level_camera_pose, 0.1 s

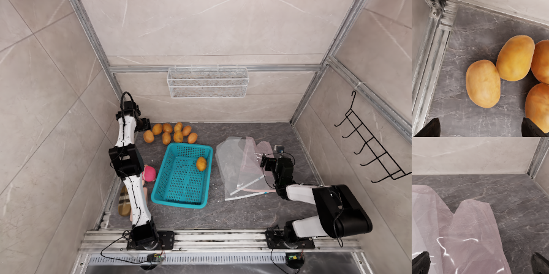R 357 757 504, 13 32 94, 99 -5 -12, 92. L -390 740 695, -9 87 48, 97 -4 25, 75. Camera 879, 0 76 65, 100 1 0
R589689376513532594599495488092 L402685424491587548597496525075

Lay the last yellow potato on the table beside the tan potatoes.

L416677416499587549597489521075
